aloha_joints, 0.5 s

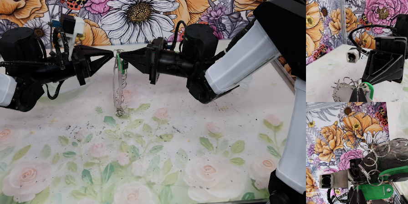R joints 27 105 43 66 -45 104, 342 8 204, 29 96 5, -15 10 -98, 1. L joints -19 95 37 56 48 -1, 346 52 206, 39 -92 -2, -92 -39 2, 3. Camera -137 -39 512, 71 -3 -71, -6 -100 -2
[-0.331, 1.653, 0.654, 0.986, 0.846, -0.018, 0.03, 0.469, 1.837, 0.759, 1.151, -0.792, 1.821, 0.01]

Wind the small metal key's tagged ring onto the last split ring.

[-0.331, 1.653, 0.654, 0.982, 0.846, -0.018, 0.00, 0.469, 1.836, 0.759, 1.145, -0.792, 1.819, 0.00]
